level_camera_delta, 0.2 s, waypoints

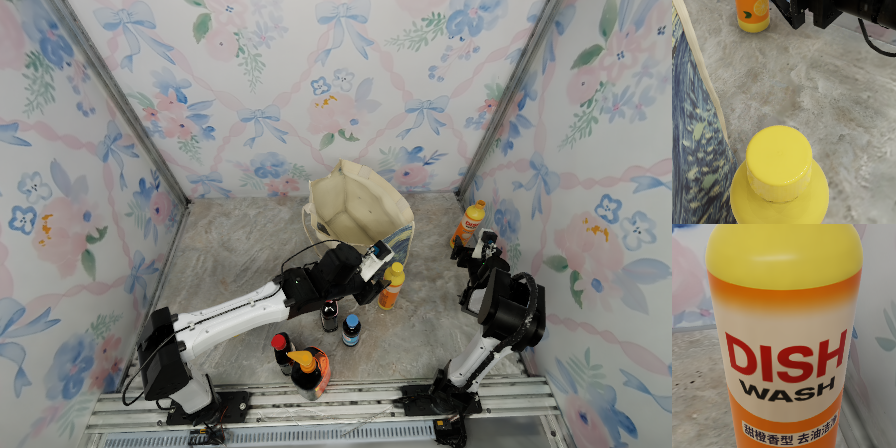R 435 784 525, 16 12 98, 99 1 -16, 87. L 104 654 340, 74 52 43, 50 0 -87, 56. Camera 918, -1 80 61, 100 1 0

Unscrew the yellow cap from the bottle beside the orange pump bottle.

R500500500500500500501 L508506506500500500501
